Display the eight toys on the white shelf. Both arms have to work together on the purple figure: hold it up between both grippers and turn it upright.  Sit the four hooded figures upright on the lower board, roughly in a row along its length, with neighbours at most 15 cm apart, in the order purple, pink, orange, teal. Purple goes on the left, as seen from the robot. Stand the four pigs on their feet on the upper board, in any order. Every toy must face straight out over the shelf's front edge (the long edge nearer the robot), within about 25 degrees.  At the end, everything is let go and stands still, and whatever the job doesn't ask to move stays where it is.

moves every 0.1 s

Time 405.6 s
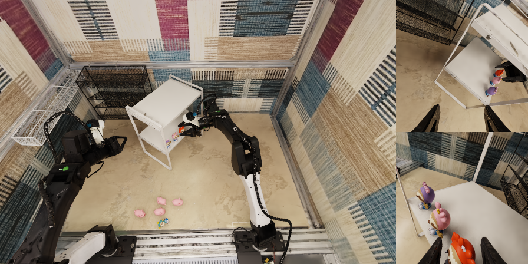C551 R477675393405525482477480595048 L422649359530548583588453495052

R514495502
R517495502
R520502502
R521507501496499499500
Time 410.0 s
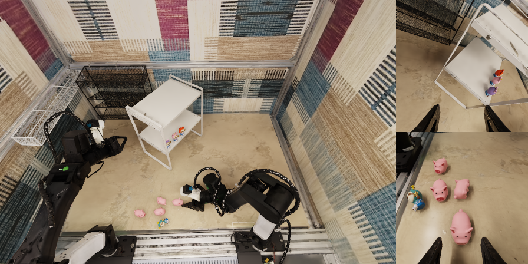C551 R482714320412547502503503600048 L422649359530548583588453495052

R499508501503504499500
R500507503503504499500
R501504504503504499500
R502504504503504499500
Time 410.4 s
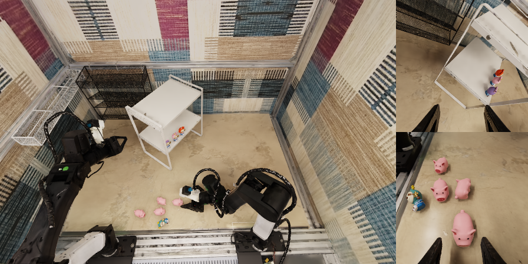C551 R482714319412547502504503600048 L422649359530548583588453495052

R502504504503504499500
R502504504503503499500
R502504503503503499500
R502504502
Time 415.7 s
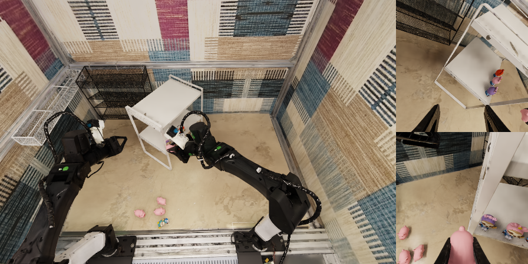C551 R470656357416544532536500593024 L422649359530548583588453495052

R525441530497520495500
R521451529497519496500
R517461529496518496500
R508477528496515495500
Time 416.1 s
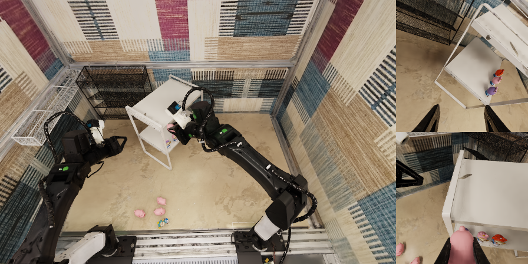C551 R473635366422543545549499587024 L422649359530548583588453495052

R501486526496512495500
R502495518497509496500
R506501510497507496500
R509501504498505497500
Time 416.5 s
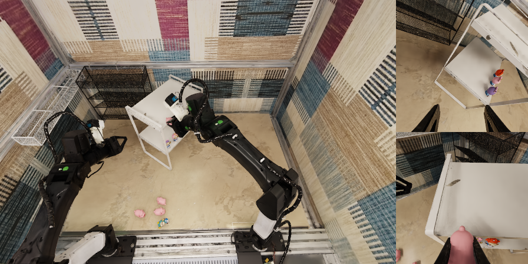C551 R472634371426546548554501584024 L422649359530548583588453495052

R508497504500504498500
R507494504501504499500
R506493505502504500500
R505494504502503500500
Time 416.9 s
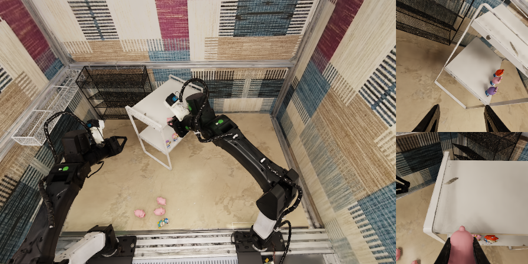C551 R473634371427548549556500583024 L422649359530548583588453495052

R503496502
R502496501
R501496500
R501496499
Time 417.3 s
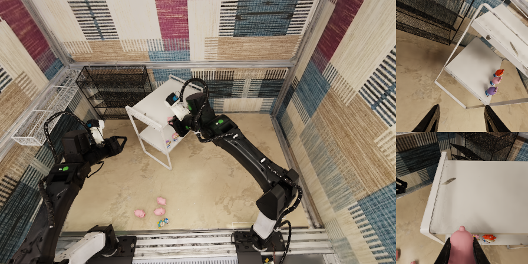C551 R473634372428548550557500582024 L422649359530548583588453495052

R501497499
R500497499
R500498499
R500498499
R500498499
R500498499
R500498499
R500498499
R500498499
R501498499
R501498499
R495496504
R489493509
R482494514
R477504519
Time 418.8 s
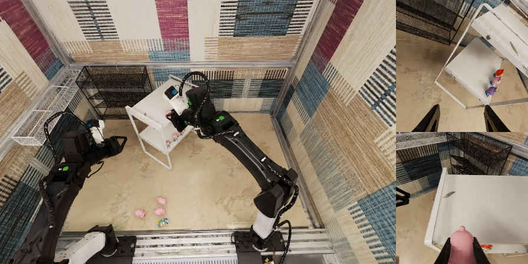C551 R471626374426542553557498582024 L422649359530548583588453495052

R476522520495500496500
R477529518493500495500
R480528513494500495500
R483524509495501496500
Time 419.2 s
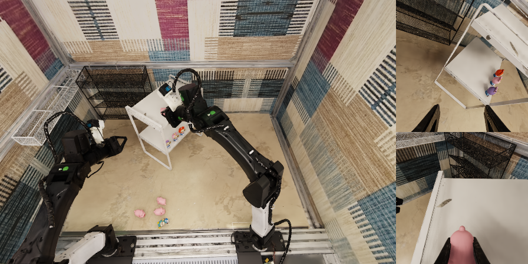C551 R466629380427544552557499582024 L422649359530548583588453495052

R486521506496501497500
R487520506496501497500
R488521507496500497500
R490520507497500497500
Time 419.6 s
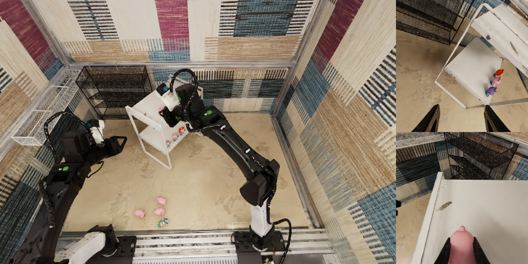C551 R464630381427544552558499582024 L422649359530548583588453495052

R491521505496500497500
R493520503497500497500
R493520503497500497500
R493521503497500497500
R493522503497500497500
R493523503497500497500
R493524503497500497500
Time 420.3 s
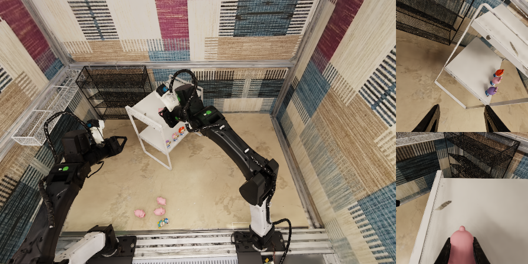C551 R464631381427545552558499582024 L422649359530548583588453495052

R493523503497500498500
R493520503
R493517503
R493513503
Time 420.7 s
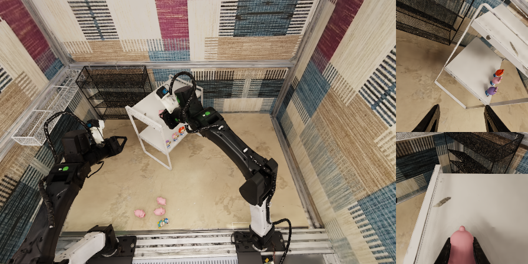C551 R463633381428546551558500582024 L422649359530548583588453495052

R494512502499500499514
R494512502499500499508
R494512502
R495512502
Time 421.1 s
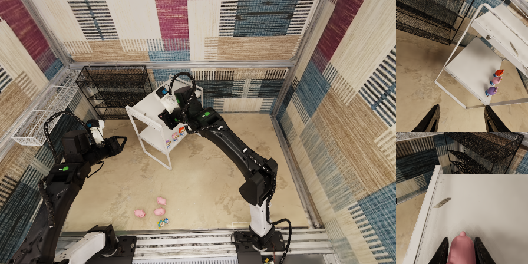C551 R463634381427546551557499582032 L422649359530548583588453495052

R495511502
R497509502
R498507502
R499507502499500499517
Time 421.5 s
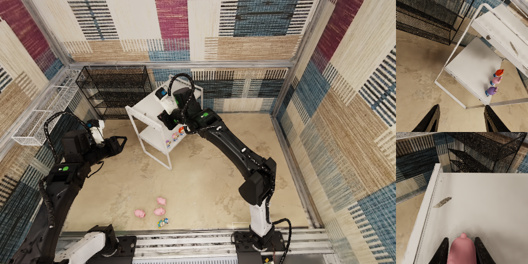C551 R462635381428547551557500582036 L422649359530548583588453495052

R499505501499500499517
R500503501499500499509
hold
hold
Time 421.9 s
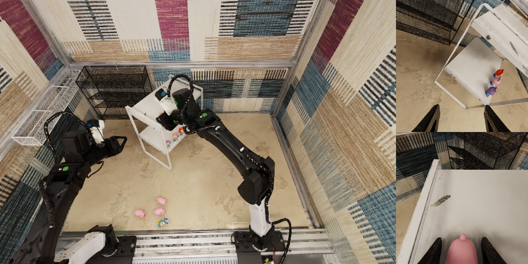C551 R462637382428548551557500582048 L422649359530548583588453495052

R501497499
R501496499
R501496499
R501496499
R501497499
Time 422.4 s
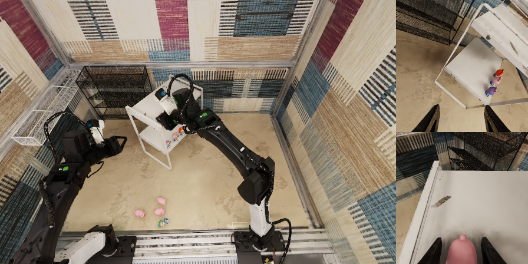C551 R462636382428547551557500582048 L422649359530548583588453495052

hold
hold
hold
hold
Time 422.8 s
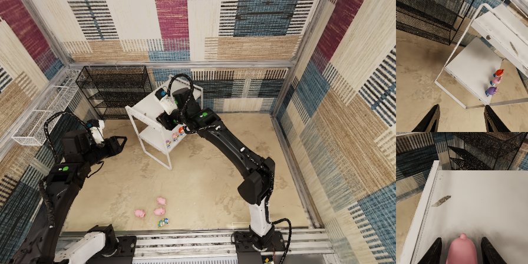C551 R462637382428548550557500582048 L422649359530548583588453495052

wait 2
R504495497
R508492495
R512488492
R515483490
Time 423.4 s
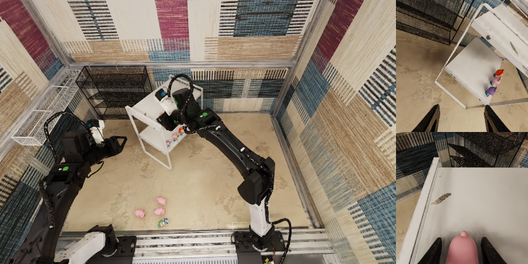C551 R462638381429550550557500582048 L422649359530548583588453495052

R518477487
R521472484502500502500
R525467480503500503500
R529465478503500502500
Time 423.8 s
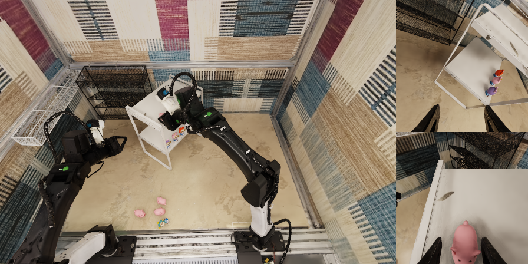C551 R466632377429549550558500582048 L422649359530548583588453495052

R531475471502498499494
R531486466500496496494
R518507462499492492493
R506523461499489488500
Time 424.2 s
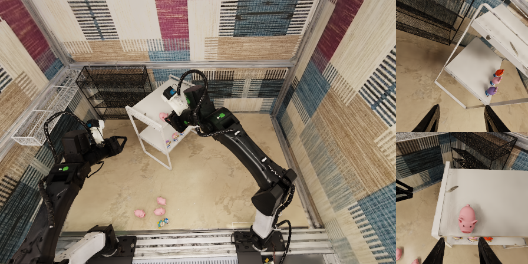C551 R473627370429550550556497583041 L422649359530548583588453495052

R498531465499488487500
R493536464500486486500
R494535464501486487500
R497531466502487487500
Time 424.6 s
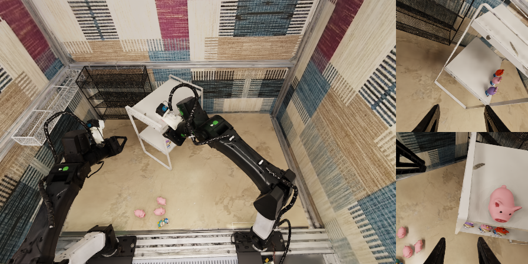C551 R469639360431561539544492590040 L422649359530548583588453495052

R497527466503487488500
R497526467504487488500
R498528467503487488500
R498531467503487488500
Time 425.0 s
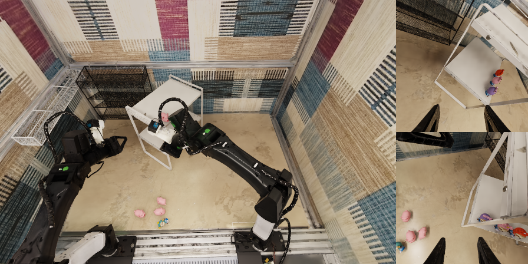C551 R466648351434568531530487594040 L422649359530548583588453495052

R498532468503487488500
R499532469503487488500
R499532469503487488500
R499534469503486488500
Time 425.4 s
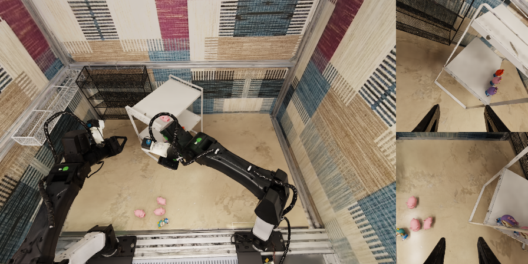C551 R463658341438575524515482597040 L422649359530548583588453495052

R499537470502486487500
R500540470502486487500
R501542471502486486500
R501547471502487485500
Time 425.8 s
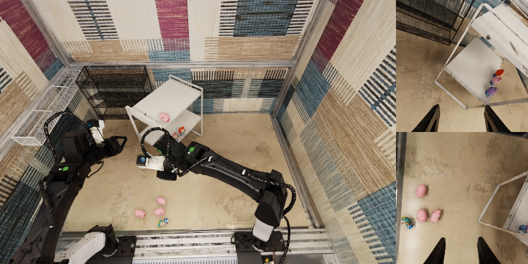C551 R461666332443580517500479598040 L422649359530548583588453495052

R501548470501486485500
R501549470501486485500
R502546471501486486500
R503545470502486486500
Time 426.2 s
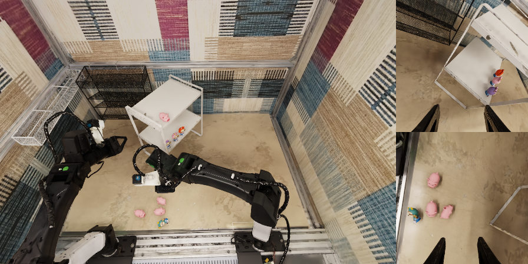C551 R459677324450586512485478597040 L422649359530548583588453495052

R504544469502485486500
R505542470502486486500
R506543469502485486500
R508545469502485486500
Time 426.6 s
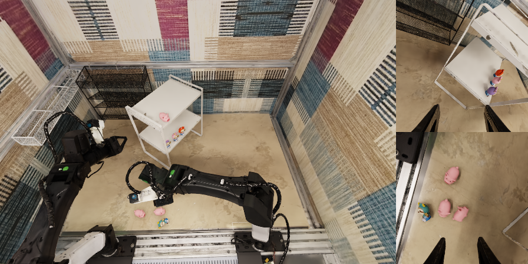C551 R457688313460591507467479592040 L422649359530548583588453495052

R510544470502486486500
R511544471502486486500
R511541474502487487500
R512538477502488488500
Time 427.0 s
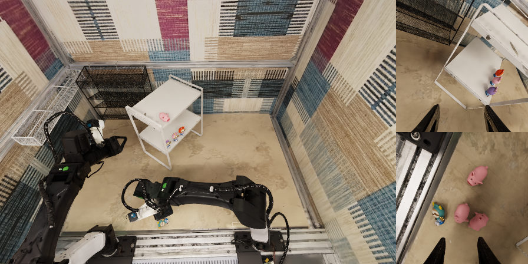C551 R458698304469595504453481586040 L422649359530548583588453495052

R513532482501490490500
R512529486501492491500
R512527490501494492500
R512526491501495493500
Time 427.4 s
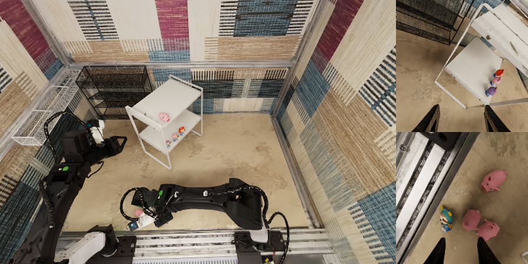C551 R458703300473596503446482582040 L422649359530548583588453495052

R513525491500495493500
R513523492500496493500
R512522493500496493500
R513522493500496493500
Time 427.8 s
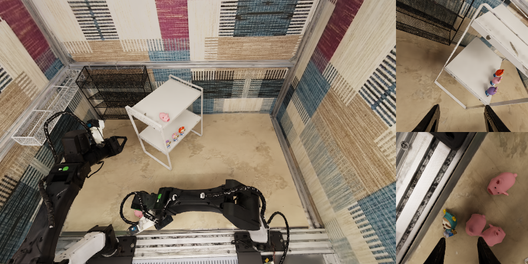C551 R457706299474596503444482581040 L422649359530548583588453495052

R514523493500496493500
R514521493500497493500
R514518495500497494500
R513515496499498494500
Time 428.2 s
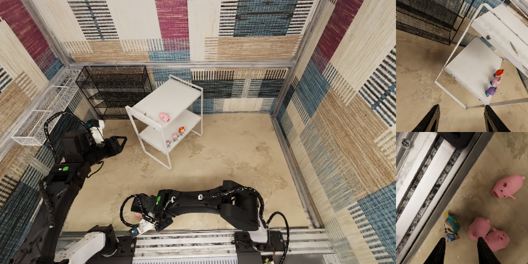C551 R457708298475597503442482580040 L422649359530548583588453495052

R514514497499498494500
R514514497499498494500
R514513497499498494500
R513512497499499494500
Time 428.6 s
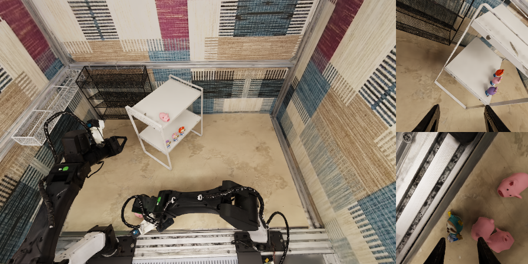C551 R459710297477597503441484579040 L422649359530548583588453495052

R509508498499499496500
R506504498
R505502499
R504500499
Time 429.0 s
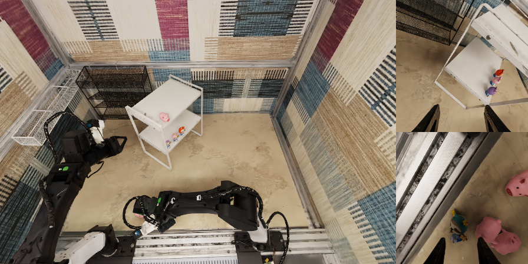C551 R460711297479598503440485579040 L422649359530548583588453495052

R503500499
hold
hold
hold
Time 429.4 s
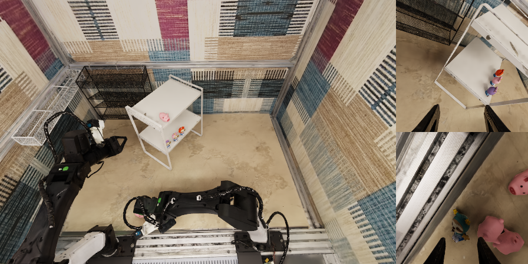C551 R461712297480598502440486579040 L422649359530548583588453495052

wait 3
R499498500
hold
hold
R497506500502501500500
R495512500503502499500
R494515500503502499500
R493519501503502499500
R493518502503502500500
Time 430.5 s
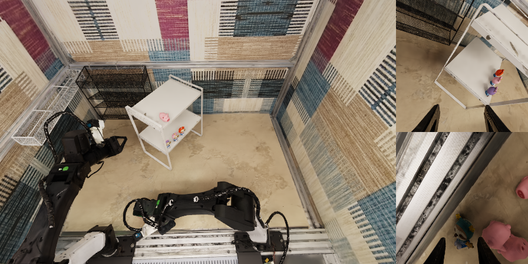C551 R461715296482598502440487579040 L422649359530548583588453495052

R493516503503502500500
R493515503503502501500
R493513502503501501500
R493513502503501501500
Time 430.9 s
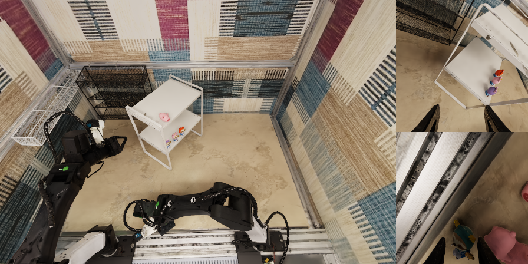C551 R460718296482598503440487579040 L422649359530548583588453495052

R493513502503501501500
R494513502503501501500
R495510502
R496508501
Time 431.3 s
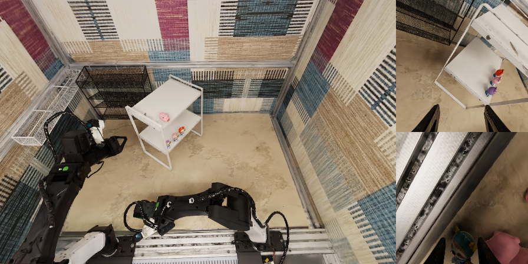C551 R460720296482598504440486579040 L422649359530548583588453495052

R495506501502501500494
R496506501502501500494
R496506501502501500488
R496505502502501500488
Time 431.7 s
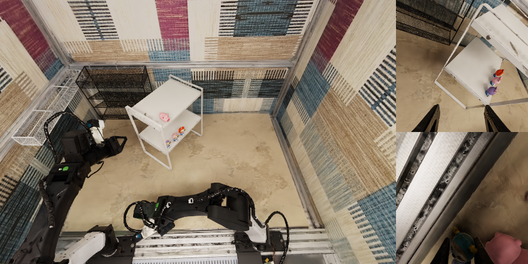C551 R460720296482598504441486579028 L422649359530548583588453495052

R496504502502501501488
R496503502502501501488
R496503501501501501494
R497503501501500500494
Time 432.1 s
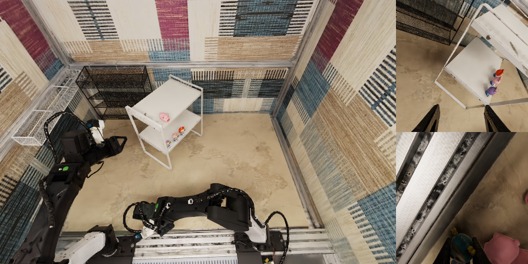C551 R459720297482598506441484579026 L422649359530548583588453495052

R498503501500500500494
R498503501500500500504
R499503500
R499503500
R500503500
R500503500
R500503500
R501503500
R501503500
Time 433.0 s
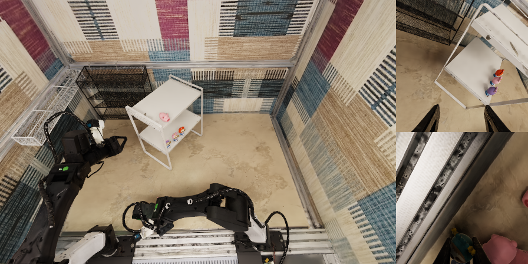C551 R458720297481598506441484579026 L422649359530548583588453495052

R501503500
R501503500
R501503500
R501503500
R501491502499500500500
R502479505498501501500
R502470519495503505500
R503462531491505509500
R503458542490507513500
R502454544490507516500
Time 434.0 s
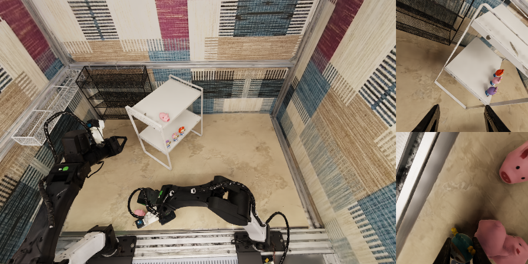C551 R460718308478598501450488585026 L422649359530548583588453495052

R499456529492503516500
R499460526492501518500
R500463525492500519500
R502462530492502520500
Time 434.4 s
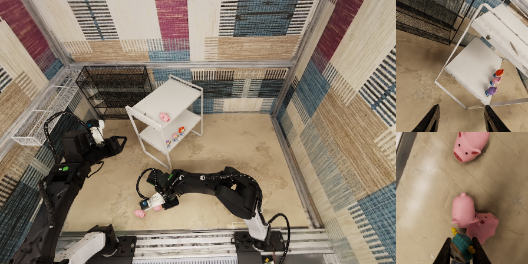C551 R461714319467594495457490590026 L422649359530548583588453495052

R503458536493503521500
R502455536494503522500
R501453533495502523500
R499458519497500519500
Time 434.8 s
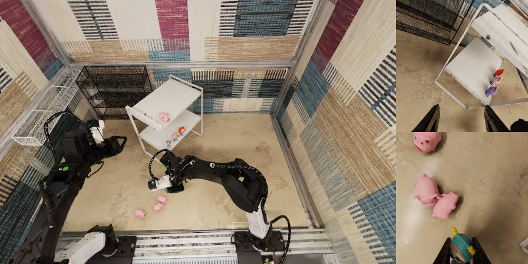C551 R464709333454588493467491594026 L422649359530548583588453495052

R501457518497500519500
R503455521496500520500
R506451527496501522500
R504455522498501518500
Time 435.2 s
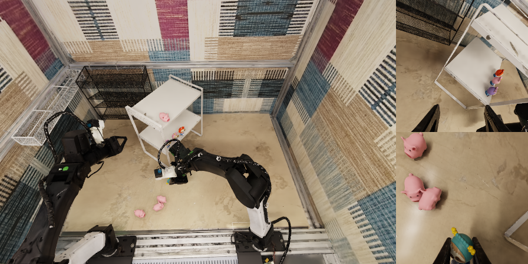C551 R467706342444582490473493596026 L422649359530548583588453495052

R505451523499501519500
R504447523499501521500
R505442527499501524500
R510439534500503526500
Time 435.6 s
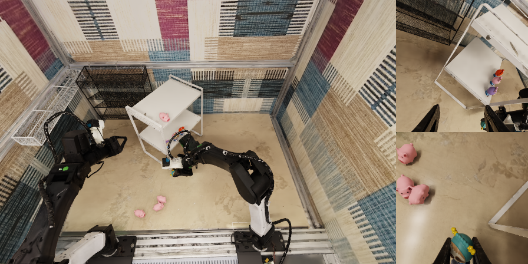C551 R471702350434575489480496598026 L422649359530548583588453495053

R512437536501503526500
R510436533502502527500
R509436531502501527500
R510437531502501527500
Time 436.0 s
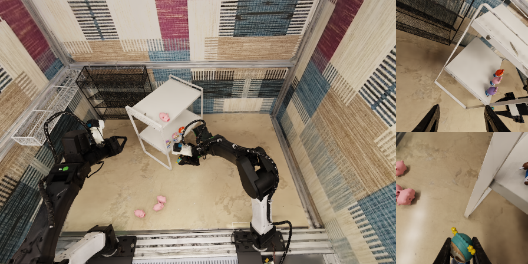C551 R477695363421561494489497599026 L422649359530548583588453495053

R512439532502501526500
R506448521502499521500
R507454521501498520500
R509459523500498519500
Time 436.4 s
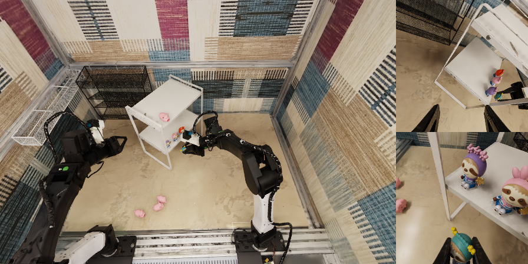C551 R482687373412548498495495600026 L422649359530548583588453495053

R514459528499499521500
R512462522500499518500
R515460524501498518500
R515458525501497518500
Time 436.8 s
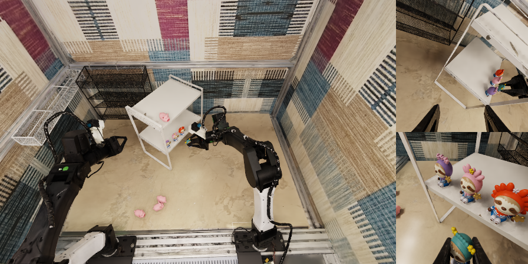C551 R487684383407536500499499600026 L422649359530548583588453495053

R517458528501496519500
R514462519501496516500
R515465517501496515500
R512466513502495514500
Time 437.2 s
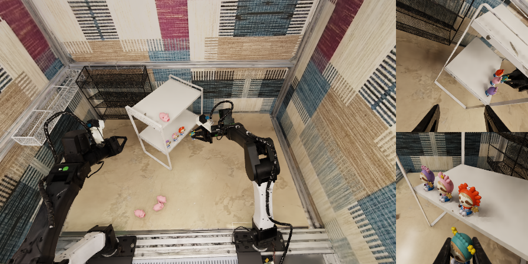C551 R492681392403525501501501600026 L422649359530548583588453495053

R510466513502495513500
R509468510502495512500
R508469507502495511500
R508470504503496509500
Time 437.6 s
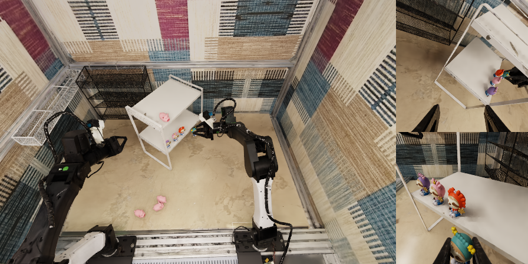C551 R494679396402518499499503600026 L422649359530548583588453495053

R505471504504496508500
R502471504504496507500
R499472505504496506500
R499473505503496506500
